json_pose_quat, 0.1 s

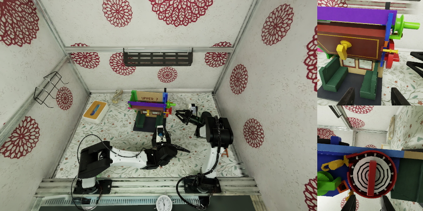R 402 -194 157, 45 89 3, 7 0 -100, 30. L 256 -76 194, 100 3 -7, 4 -100 5, 45. Camera -130 -64 879, 64 0 -77, -1 -100 0
{"right": {"position": [0.402, -0.194, 0.157], "rotation": [0.693, -0.682, 0.139, -0.189], "gripper": 0.030}, "left": {"position": [0.256, -0.076, 0.194], "rotation": [0.005, 0.731, 0.031, 0.682], "gripper": 0.045}}

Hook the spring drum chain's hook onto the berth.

{"left": {"position": [0.255, -0.072, 0.187], "rotation": [-0.014, 0.733, 0.015, 0.680]}}
